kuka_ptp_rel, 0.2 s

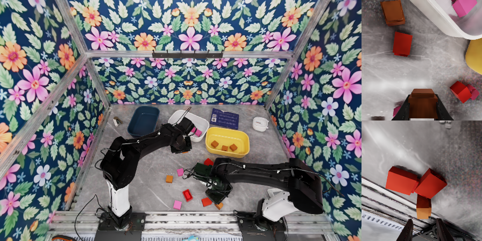R joints 65 85 53 -65 -4 24, 80 -120 64, -13 -11 -99, 65 -76 0, 32. L joints -40 106 79 -43 1 -49, 320 30 92, 25 -23 -94, 9 -96 26, 31. Camera -152 50 875, 65 0 -76, 0 -100 0

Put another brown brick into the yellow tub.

R: PTP_REL {A1 0.07, A2 -0.01, A3 0.08, A4 0.00, A5 0.00, A6 0.04}
R: GRIP(30.5)
L: PTP_REL {A1 -1.76, A2 2.50, A3 3.04, A4 2.70, A5 -0.57, A6 0.52}
L: GRIP(0.0)
